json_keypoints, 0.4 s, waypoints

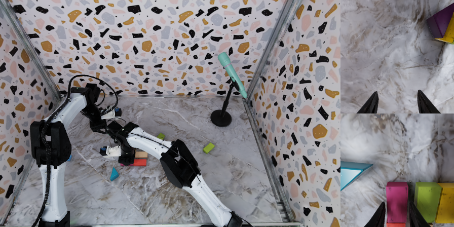R 308 110 27, 1 16 -99, 100 -1 1, 34. L 455 230 87, 4 -19 -98, -96 -27 1, 53. Camera -129 -63 897, 64 -3 -77, -2 -100 3
{"right": {"points": [307.1, 90.4, 145.8, 281.0, 110.3, 27.3, 335.1, 109.8, 27.6]}, "left": {"points": [449.6, 252.2, 205.1, 419.7, 219.6, 87.8, 489.5, 239.6, 86.9]}}

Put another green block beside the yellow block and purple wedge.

{"right": {"points": [309.6, 76.3, 192.9, 283.6, 96.4, 74.3, 338.2, 93.9, 74.5]}, "left": {"points": [449.5, 252.2, 205.0, 419.0, 219.4, 87.7, 490.0, 239.7, 86.8]}}
